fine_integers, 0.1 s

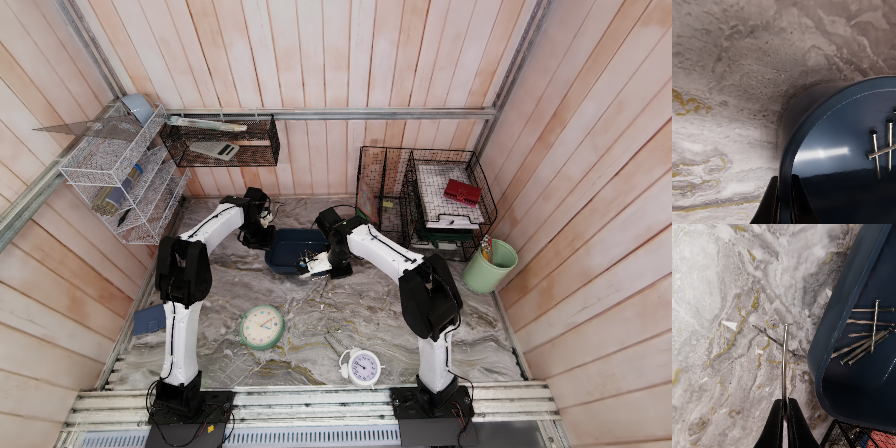R 329 -50 103, 8 24 -97, 95 28 15, 2. L 461 161 55, 12 -19 -98, -7 -98 18, 5. Camera -119 -63 882, 63 -1 -77, -2 -100 -1
32941,-5014,10300,-18021,-24556,-3706,205,46070,16119,5470,29506,-806,1825,543

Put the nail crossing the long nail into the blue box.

37329,-3859,10913,-18970,-24822,-4413,0,45883,16185,5074,29642,-637,1670,0
